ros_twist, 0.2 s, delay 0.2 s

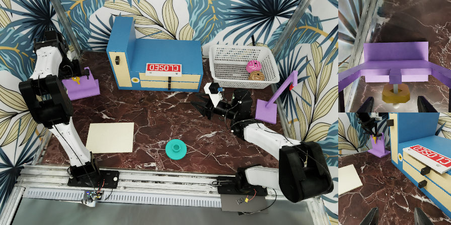R 294 -98 191, 46 87 -18, 88 -47 0, 40. L 429 462 145, 33 13 -94, 32 -95 -2, 48. Camera -173 6 848, 52 0 -86, 4 -100 2

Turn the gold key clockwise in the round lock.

right_twist: {linear: {x: 0.000, y: 0.000, z: 0.000}, angular: {x: 0.00, y: 0.00, z: 0.00}}
right_gripper: {position: 0.040}
left_twist: {linear: {x: 0.004, y: 0.001, z: -0.028}, angular: {x: -0.02, y: 0.03, z: 0.00}}
left_gripper: {position: 0.048}
